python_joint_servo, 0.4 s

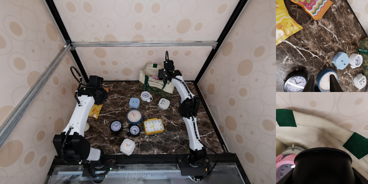R joints 15 145 150 -45 14 13, 646 -185 206, 78 -6 -63, -9 -100 -1, 81. L joints -2 83 82 -59 1 -48, 356 290 240, 51 -4 -86, 62 -68 40, 23. Camera -123 68 882, 64 -2 -77, -1 -100 1
right.servo_j([0.258, 2.524, 2.619, -0.793, 0.253, 0.219])
right.gripper.move(0.081)
left.servo_j([-0.030, 1.448, 1.440, -1.029, 0.020, -0.844])
left.gripper.move(0.023)

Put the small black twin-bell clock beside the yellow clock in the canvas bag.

right.servo_j([0.244, 2.575, 2.626, -0.820, 0.230, 0.221])
right.gripper.move(0.040)
left.gripper.move(0.024)
